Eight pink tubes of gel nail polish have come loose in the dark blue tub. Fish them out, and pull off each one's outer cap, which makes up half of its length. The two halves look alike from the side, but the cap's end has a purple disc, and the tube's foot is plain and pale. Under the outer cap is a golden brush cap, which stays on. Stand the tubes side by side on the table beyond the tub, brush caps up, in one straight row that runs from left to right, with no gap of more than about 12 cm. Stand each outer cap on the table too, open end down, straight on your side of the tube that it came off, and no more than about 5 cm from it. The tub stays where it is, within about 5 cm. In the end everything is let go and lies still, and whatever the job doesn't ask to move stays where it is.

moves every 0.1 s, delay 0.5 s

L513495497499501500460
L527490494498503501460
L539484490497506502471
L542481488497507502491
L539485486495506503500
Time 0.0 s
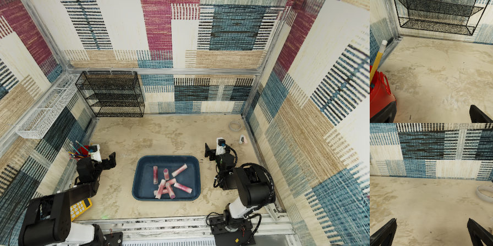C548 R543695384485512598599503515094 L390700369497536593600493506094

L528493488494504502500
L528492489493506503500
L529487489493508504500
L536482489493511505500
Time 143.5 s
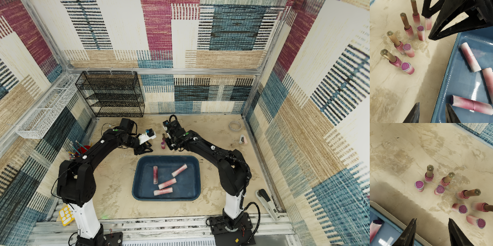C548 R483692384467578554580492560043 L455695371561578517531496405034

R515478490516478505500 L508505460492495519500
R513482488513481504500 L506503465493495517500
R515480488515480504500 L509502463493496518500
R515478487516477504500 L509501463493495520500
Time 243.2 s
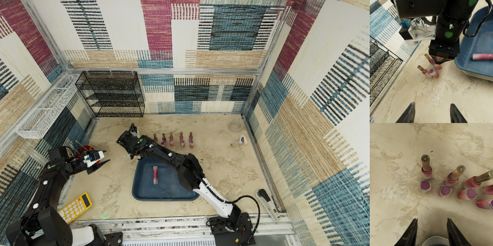C548 R437699377482581555595499532040 L404677353564542564542550425045

R530485454484507499500
R529488454484507499500
R528490456484506498500
R525495461486506498500
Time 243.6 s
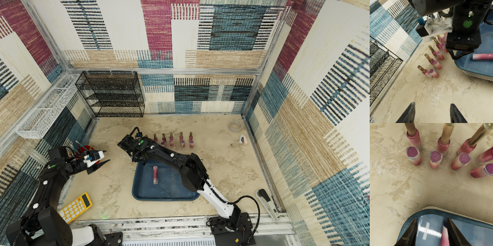C548 R446704365491591541597498526040 L404677353564542564542550425045

R519495468488505499500
R515495474490504500500
R512492478492503500500
R510488482494503501500
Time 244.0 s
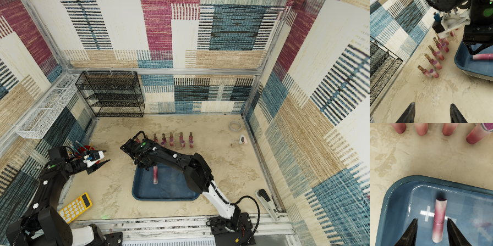C548 R454706354497596527598498520040 L404677353564542564542550425045

R507486486495502502500
R506486489496502502500
R505487492497501502500
R505488493
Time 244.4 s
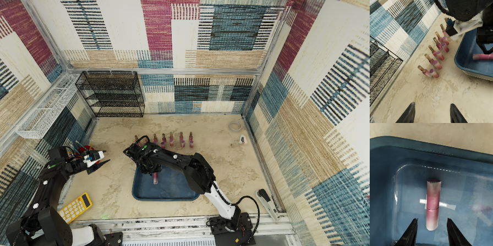C548 R458712347501599516599497515040 L404677353564542564542550425045

R505490494498501501500
R504488494
R503486495
R504485495
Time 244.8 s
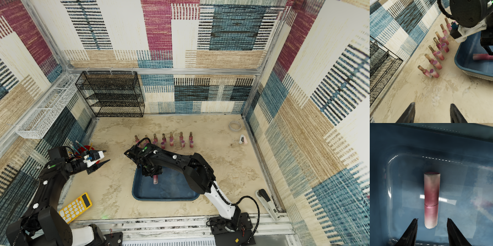C548 R459714345501599511599497514040 L404677353564542564542550425045

R504485496
R504485496
R504486495
R504486496
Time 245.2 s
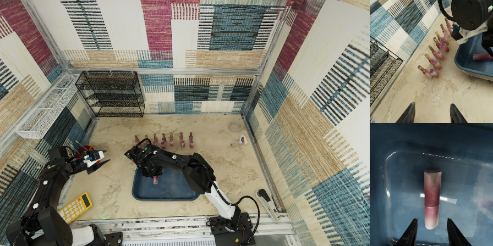C548 R459715344501599510599498514040 L404677353564542564542550425045

R503486497
R503488498
R502494499
hold
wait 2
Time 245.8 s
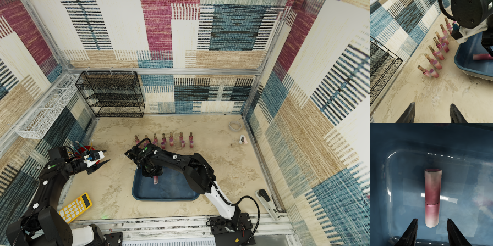C548 R459713344500599510599499513040 L404678353564542564542550425045

R499502501
R499502501
R499501501
R499501500
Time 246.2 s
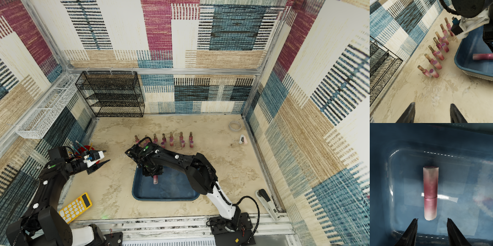C548 R460711344500599510599499513040 L404678353564542564542550425045

R499502500
R499501500
R499501501
R499509499
R498517498500501500500
R499525497
R500530497
R500528497
R498525498
R499524498
R499523497
R501525497
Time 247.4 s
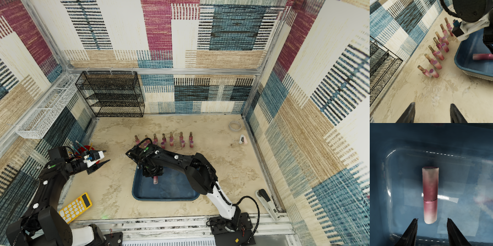C548 R460714343500599510599499512040 L404678353564542564542550425045

R501522496
R502523496
R502524496499500497500
R503525496499500497500
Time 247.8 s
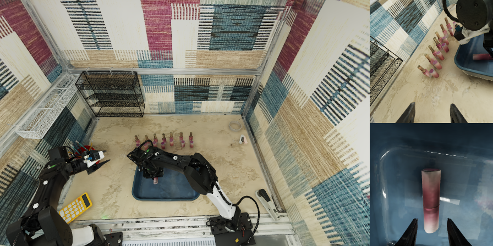C548 R460718344498599511599501512040 L404678353564542564542550425045

R503523496499500497500
R503519496499500497500
R503517496499499497500
R503516496499499496500
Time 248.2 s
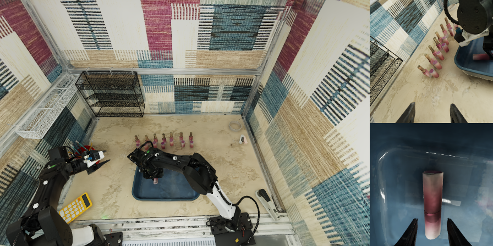C548 R459720344497599511599501512040 L404678353564542564542550425045

R504516495499499496500
R504516495499499496500
R504514496499499497500
R502509497
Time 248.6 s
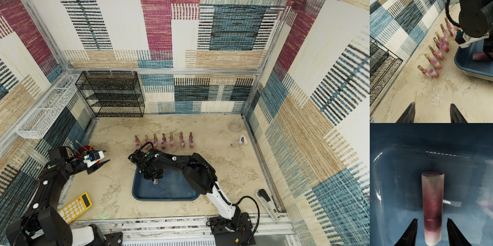C548 R459721344497599512599502512040 L404678353564542564542550425045

R501503499
hold
hold
hold
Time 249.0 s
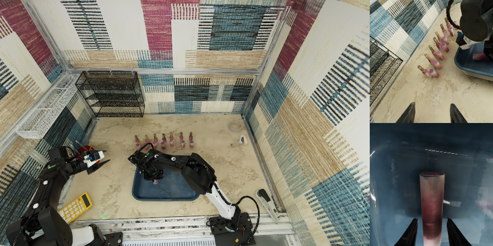C548 R460725343499599510599499512040 L404678353564542564542550425045

hold
R500499501500500499460
R500498501500500500460
R500498501500500499476
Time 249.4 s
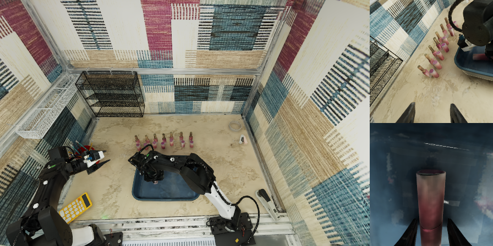C548 R460726343500599510599499512040 L404678353564542564542550425045

R500498501500500500476
R500498501500500500476
R499485501504498500490
R499471501507495500490
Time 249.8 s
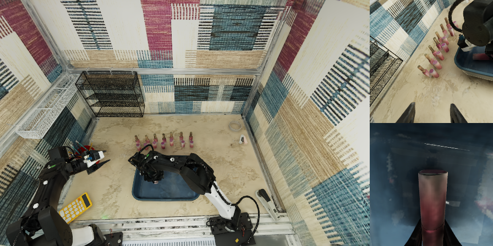C548 R459726343499599510599500512024 L404678353564542564542550425045

R500457501512491500490
R499444502516488502490
R499442503516488504490
R504443503518487504490
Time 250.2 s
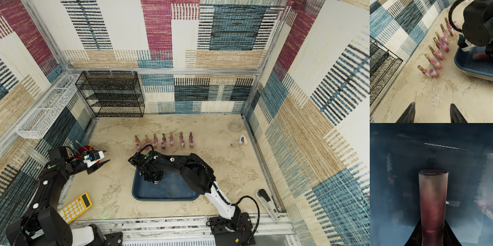C548 R460726343500599511599499512024 L404678353564542564542550425045

R510451502519485502490
R517460499521484500490
R516464499522482500490
R514465500524482501490
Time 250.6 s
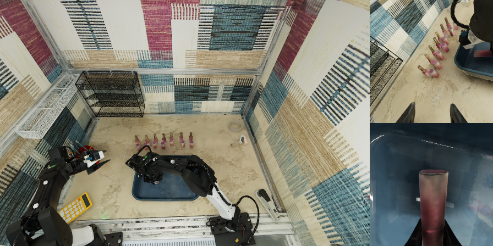C548 R460717341501598521598495521024 L404678353564542564542550425045

R512466502524482502490
R512467502525482503490 L512497495502504499500
R512469502525482503490 L525495490503509497500
R511470502524484503490 L537492485505513495500
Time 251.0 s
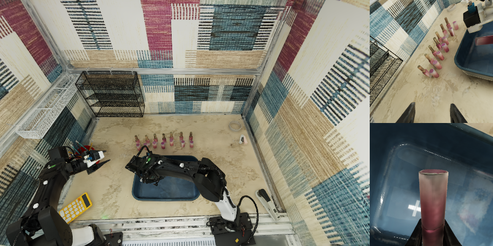C548 R466707339499593536593487535024 L404678353564542564542550425045

R508470502522485504490 L547485482508517493500
R505472503519488504490 L544481482509517493500
R505473503519489504490 L543480483510517493500
R507473502519489503490 L544480482510518493500
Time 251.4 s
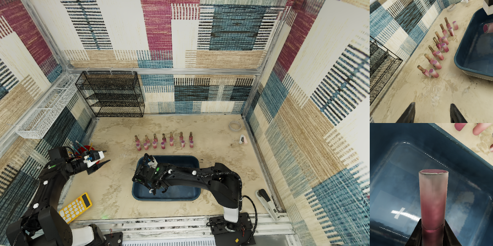C548 R472702336494585553584476549024 L405679353565543563542549424045

R507475500518489503490 L542482482509517493500
R508474500518489503490 L543481481509517492500
R508473500519489504490 L543481481509517491500
R508475500518490504490 L541482482508516492500
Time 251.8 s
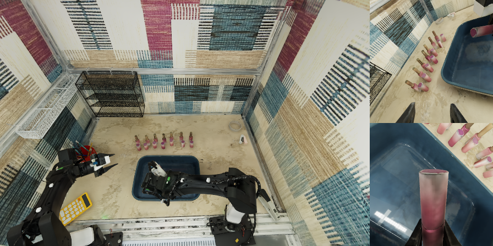C548 R477698335487575564575465556024 L418677348576536554533550420045

R509474499518490504490 L541480482508516492500
R509473498519491503490 L541479483508516491500
R509474498518491504490 L538480483508516492500
R510473498518492503490 L539479483508516491500
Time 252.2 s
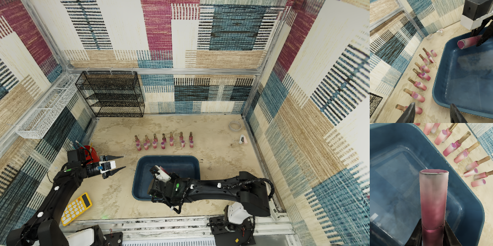C548 R482695333481566572566454560024 L431676342586529542521554419045

R511473498519492503490 L540478483509516491500
R510473498518492504490 L538480483508515492500
R512474497518492504490 L538478483509515492500
R513472496519492504490 L538478484509516492500
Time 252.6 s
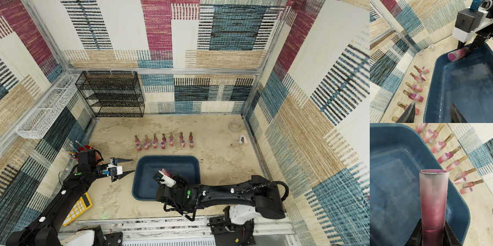C548 R486692331473556579556443559024 L444674337594521528512557418045

R511473496517493504490 L535482485508515492500
R513473495518493504490 L536485484507515492500
R514472495519493504490 L537485483508516492500
R513475495517494504490 L533484484508515492500
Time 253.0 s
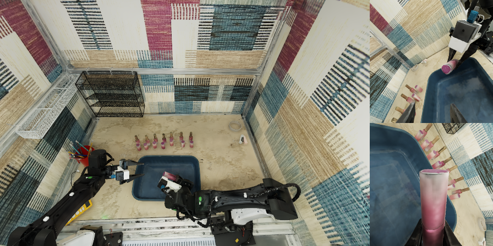C548 R491688329466544583548432555024 L456670332598513514503561421045

R514473495518495505490 L531485484508515492500
R514473495517495505490 L528484484509514492500
R515475495516495505490 L526485484509514492500
R514475496514496506490 L522485485509513492500
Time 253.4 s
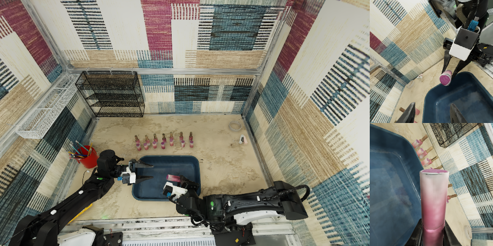C548 R496685326458531586540422548024 L468668326600506497494565424045

R511477496512497506490 L518485488508512492500
R510481496510497506490 L515484489508511493500
R508482497509498506490 L513484490508509493500
R506484498506498507490 L509484493507507494500
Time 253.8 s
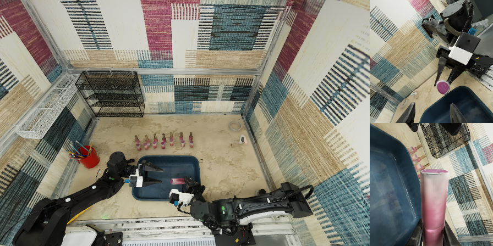C548 R501681324452517586535414537024 L478668321598501482486568428045

R504486499503499507490 L508486493506506495500
R502488500501499507490 L508487494506506495500
R501491500500499507490 L509488493506506495500
R501491500499499507490 L510490493505507495500
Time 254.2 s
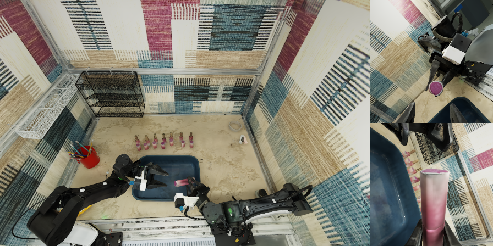C548 R504677323449508585533410528024 L482668318596497471482571432045

R501492500499499508490 L508490495504505496500
R500493500499499507490 L506489497503503497500
R499495500499499505490 L504488498503502497500
R499497499499499503490 L504489499503501498500
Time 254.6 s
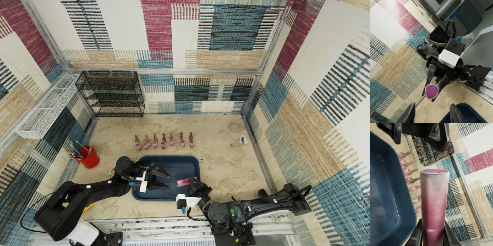C548 R505676322448505585533409525024 L484668315593495464480574436045

R499498499 L504490500
L504492500
L503493500
L501495500
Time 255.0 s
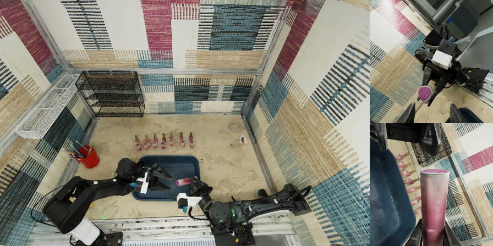C548 R505674323448502585538411525024 L485667314592494461479576438045

L500496500
L500497501
L500497500
L500497500
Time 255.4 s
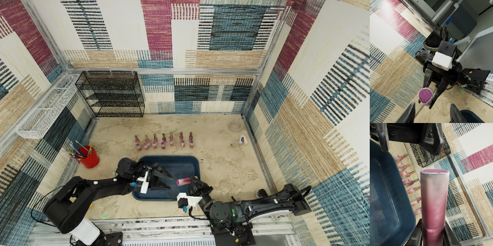C548 R505674323448502585539411526024 L486666314591494459479577440045

L500497500
hold
hold
hold
